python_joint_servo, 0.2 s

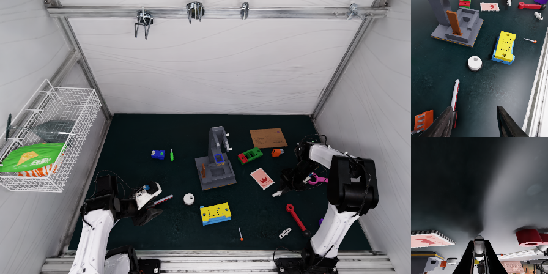R joints -7 110 70 -63 -20 56, 285 -282 27, -19 37 -91, -91 -41 2, 11. L joints 14 52 33 -54 48 69, 190 225 123, 36 -67 -65, -88 -48 0, 59. Camera -121 56 877, 64 -1 -77, -1 -100 1
right.servo_j([-0.127, 1.928, 1.214, -1.102, -0.348, 0.979])
right.gripper.move(0.011)
left.servo_j([0.247, 0.916, 0.570, -0.937, 0.837, 1.201])
left.gripper.move(0.059)

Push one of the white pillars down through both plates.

right.servo_j([-0.127, 1.895, 1.228, -1.118, -0.345, 0.979])
right.gripper.move(0.000)
left.gripper.move(0.060)
